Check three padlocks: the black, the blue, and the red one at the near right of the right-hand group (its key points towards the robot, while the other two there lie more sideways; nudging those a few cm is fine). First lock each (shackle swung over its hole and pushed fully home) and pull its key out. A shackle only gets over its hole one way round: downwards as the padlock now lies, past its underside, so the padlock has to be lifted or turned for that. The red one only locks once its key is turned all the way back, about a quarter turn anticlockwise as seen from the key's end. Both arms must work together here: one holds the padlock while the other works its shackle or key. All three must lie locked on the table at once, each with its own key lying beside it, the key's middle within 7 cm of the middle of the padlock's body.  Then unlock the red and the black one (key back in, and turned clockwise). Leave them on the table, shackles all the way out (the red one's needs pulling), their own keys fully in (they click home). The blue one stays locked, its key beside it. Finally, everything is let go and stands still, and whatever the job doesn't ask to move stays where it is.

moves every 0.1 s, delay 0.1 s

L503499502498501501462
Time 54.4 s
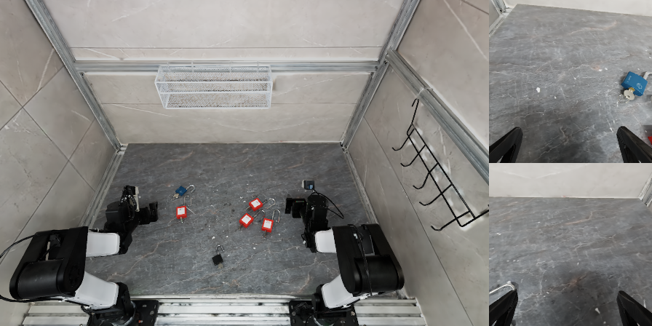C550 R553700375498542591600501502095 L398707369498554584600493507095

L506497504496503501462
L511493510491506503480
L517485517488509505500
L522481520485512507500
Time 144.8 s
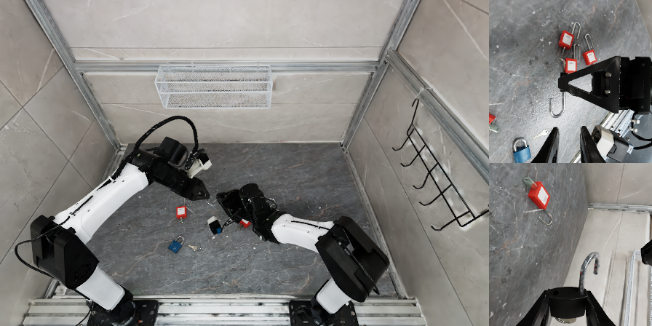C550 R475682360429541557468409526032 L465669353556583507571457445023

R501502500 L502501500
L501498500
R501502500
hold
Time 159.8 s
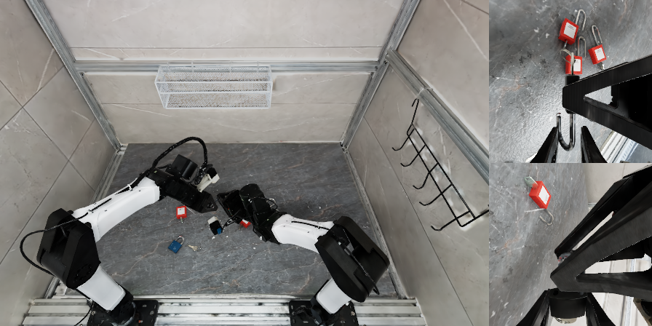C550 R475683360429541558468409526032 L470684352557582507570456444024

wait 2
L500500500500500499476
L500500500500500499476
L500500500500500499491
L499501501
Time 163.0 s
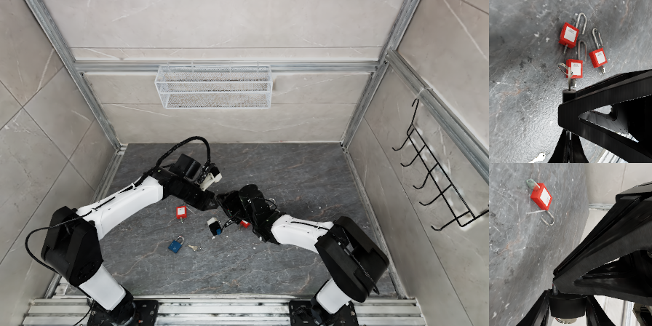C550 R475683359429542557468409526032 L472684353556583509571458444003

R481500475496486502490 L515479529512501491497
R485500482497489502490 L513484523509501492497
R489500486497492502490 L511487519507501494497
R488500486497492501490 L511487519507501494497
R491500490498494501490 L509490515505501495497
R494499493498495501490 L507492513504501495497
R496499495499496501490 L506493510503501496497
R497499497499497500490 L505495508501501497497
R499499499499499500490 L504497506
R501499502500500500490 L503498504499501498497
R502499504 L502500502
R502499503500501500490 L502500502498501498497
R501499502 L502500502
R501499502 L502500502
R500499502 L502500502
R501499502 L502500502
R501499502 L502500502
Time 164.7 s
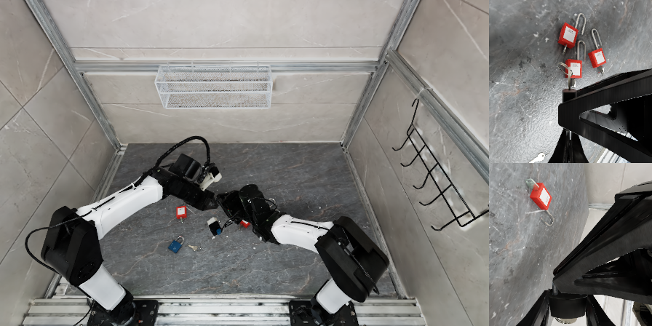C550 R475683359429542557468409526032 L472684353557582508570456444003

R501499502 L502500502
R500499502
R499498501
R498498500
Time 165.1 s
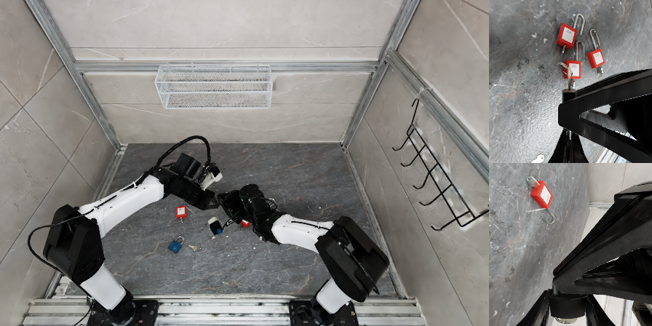C550 R476683360430542558468409527032 L473684354558581507570456444003

R498498500
R498498500
hold
hold
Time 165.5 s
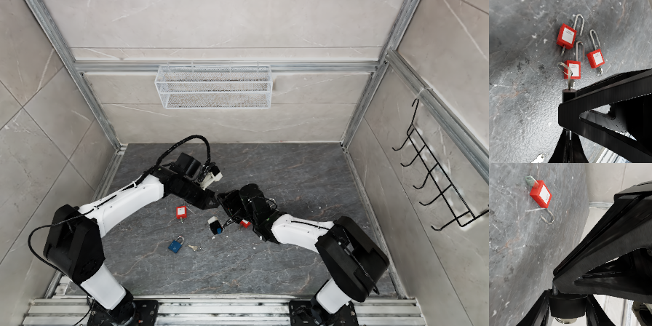C550 R476683360430542558468409527032 L473684354558581507570456444003

hold
L500500499500500501520
L500500499500500501520
L500501499500500501515
L499502498
L499502498
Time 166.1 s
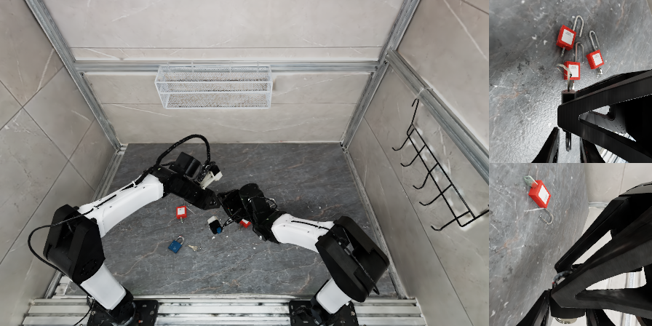C550 R475682360430542558468409527032 L473684354558581507569455444022

L499502498
L496498498
L493493498
R500500500498499501490 L486483498501500500512
R500499500495499503490 L480472498502501499512
R500497500490498506490 L480468499507504494506
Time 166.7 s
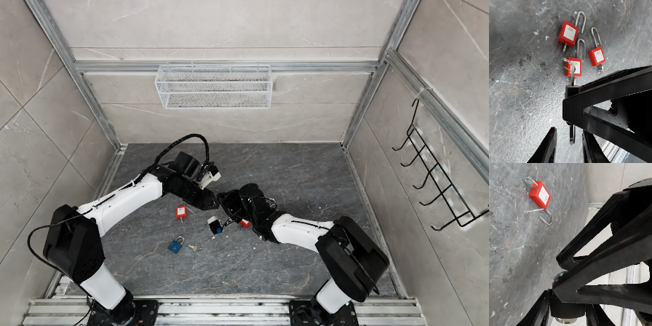C550 R475682360429541557469409527032 L469683354556582506571455445033

R501496500485498508490 L482466498512507490500
R502497499480497510490 L489474497515510487500
R502498496477496511490 L494486496516511486500
R501499494474495512490 L499494499517512485500
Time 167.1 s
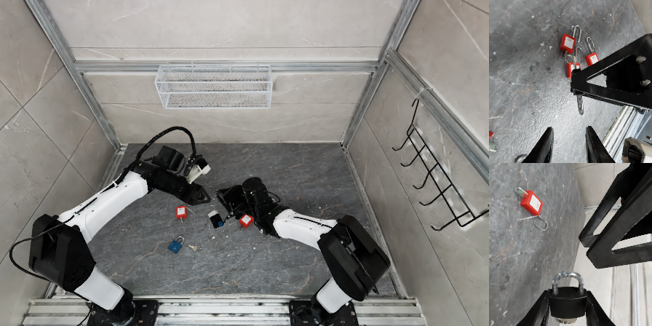C550 R475678362423540550478410538032 L464675355564576511564455438034

R501500493473494512490 L501494502518512484500
R500501492472494513490 L503489506521512483500
R500503491471493513490 L503486506522512482500
R500504490470493512490 L503485506523513482500
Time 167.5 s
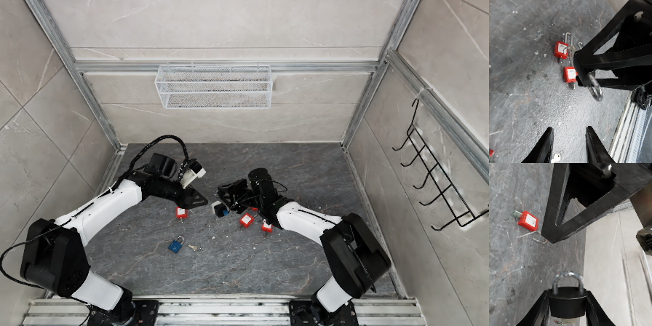C550 R476675362416538539489418556032 L463678355575565513552455428034

R499502491470493512490 L503485505523513482500
R499499491471493513490 L503484504523513482500
R500499491471493513490 L503485503523512482500
R501500490470493513490 L502485503523512482500
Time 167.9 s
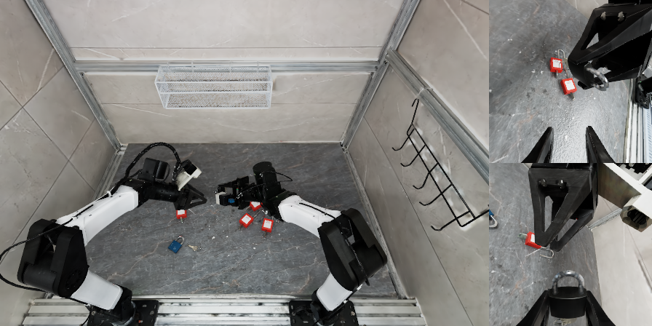C550 R476673362410534526496432573032 L462677357585551515539460417034

R500498491471493514490 L502486503523512483500
R499495492472493514490 L502487503522513483500
R499493493472493515490 L502490502521513483500
R500491494473493515490 L500494501520513483500
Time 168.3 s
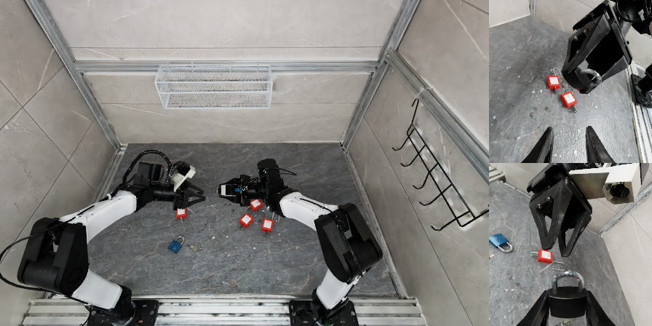C550 R476672362405526515501453588032 L462675360593535515526470408034

R501491494473494515490 L499495500520512483500
R501491495473494514490 L499493500521512483500
R501492494473493514490 L500492499521512483500
R502496494473494513490 L504491499521512484500
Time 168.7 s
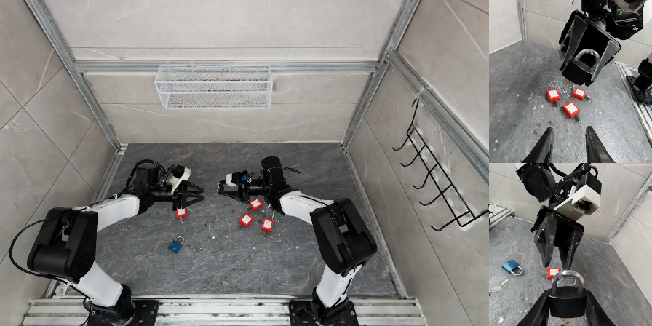C550 R476667362401513506503474596032 L461676361598518510514481403034

R502498494474494512490 L507490498521512484500
R503501494479496509490 L513489497517509488500
R503504495484497505490 L516487494514506491500
R504506495488498503490 L517485493511504494500
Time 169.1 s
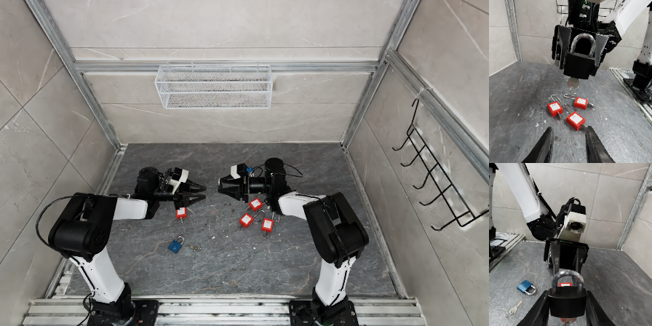C550 R476664362400502500500491600032 L464677363600505504505492400034

R503508497490499501490 L517488492508503496500
R503512498491500500490 L514494495504501497500
R503515499492501499490 L509498498
R503516499492501498490 L509499500
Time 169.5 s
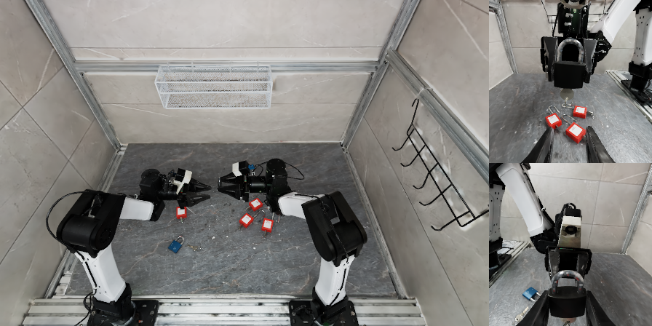C550 R476662361400498498498494600032 L468674361600501500500498400034

R503517499493501498490 L509498501
R503515500494501498490 L511498501
R502510501496501498490 L511499502
R501504501 L508499503
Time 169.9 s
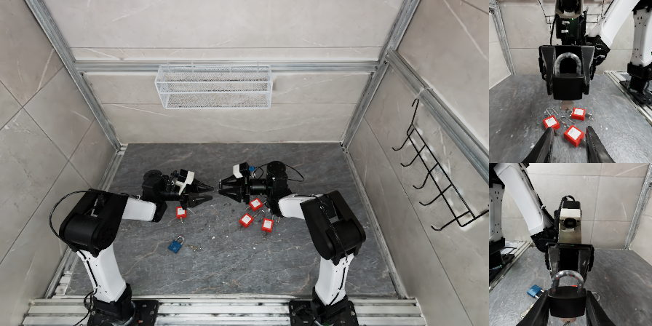C550 R477666360400500498498499600032 L470674360600501499499498400034

L505499503
L503498503
L503498503
L503498503
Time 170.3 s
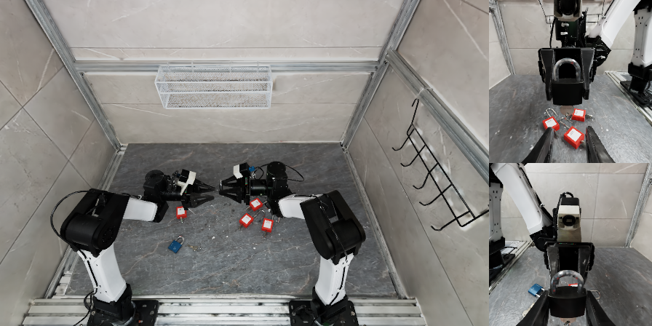C550 R477666361400500499499501600032 L471674361600501500500498400034

L503499503
R500498500 L503499502
R500498500 L502499501
R500497500
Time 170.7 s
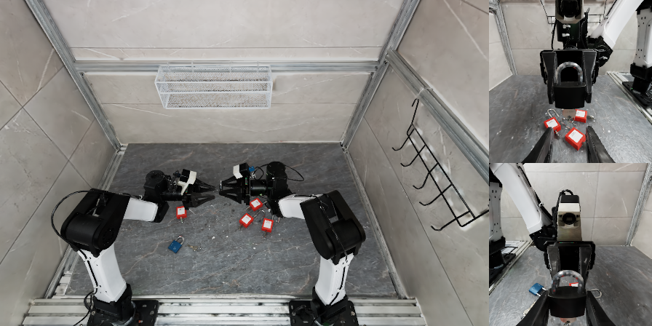C550 R477667361400501499499501600032 L471674361600501501501499400034

R500497500
R500497500
R500497500
R500497500
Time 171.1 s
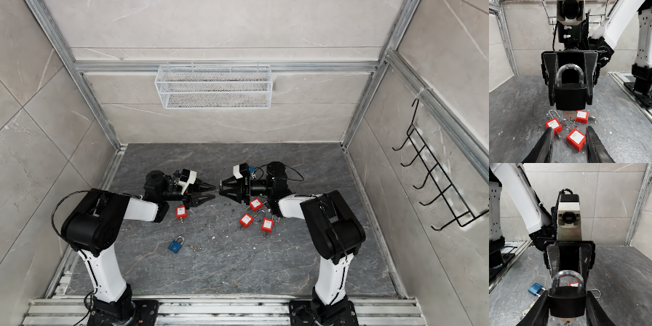C550 R477667361400501499499501600032 L471673361600501502502499400034

R500497500
R500497500
R500498499
R500498499
R500498499
R500498499
R500498499
R500498499
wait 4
L504501500
L508500499
L511500500
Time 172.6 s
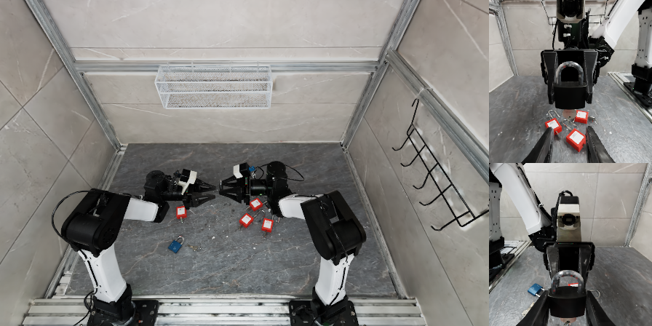C550 R477666361400501499499500600032 L472673361600501501501499400034

L511500502
L510500504
L509500505500499500500
L506499506
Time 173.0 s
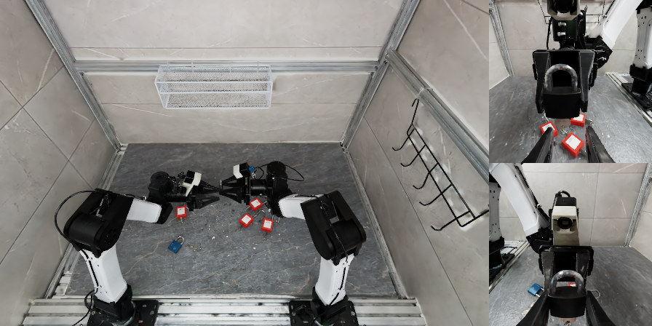C550 R477666361400501499499500600032 L476674359600501500500498400034

L506498506
L507498506
L507497506
L504498506
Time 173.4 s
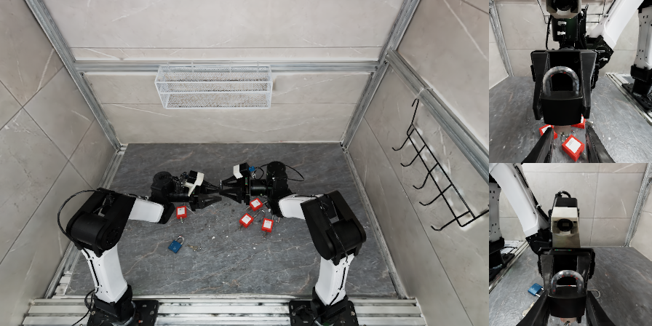C550 R477666361400501499499500600032 L478674360600501499499499400034

L501498506
L500498506
L500498506
L500498506
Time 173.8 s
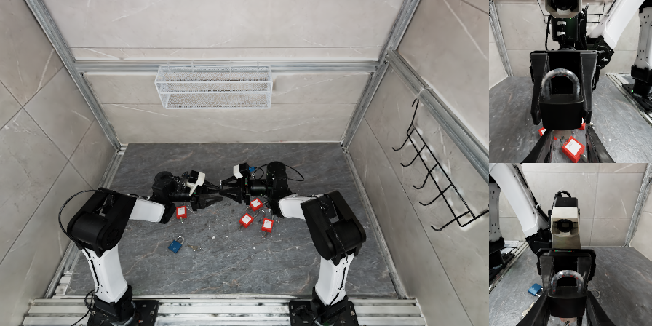C550 R477666361400501499499501600032 L478674360600501500500498400034

L500499505
L500500503
hold
hold
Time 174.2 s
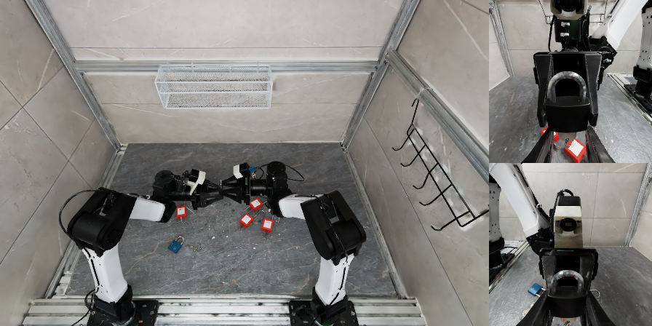C550 R477666361400501499499500600032 L478674361600501501501498400034

hold
hold
L500499500500500499494
L500499500500500499494
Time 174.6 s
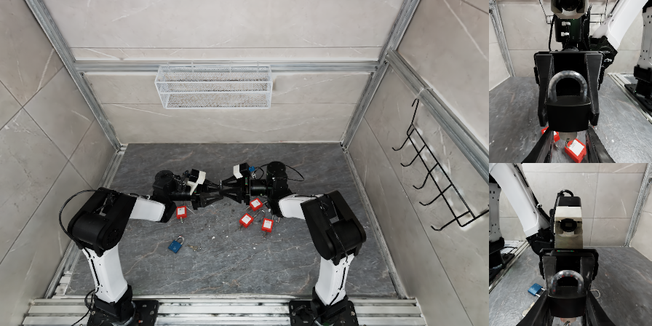C550 R477666361400501499499500600032 L479674361600501501501499400031

L500499500500500499488
L499498499500500499488
L500497499500500499488
L500498499500500500490
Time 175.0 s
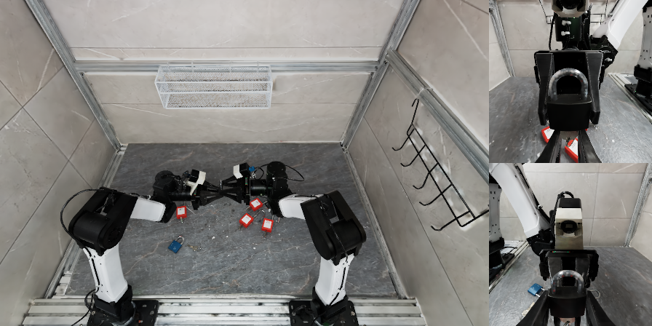C550 R477666361400501499499500600032 L479674361600500501501499400016

L500499499500500500491
L499499499500500500491
L499499499500500500495
L500499499500500500495
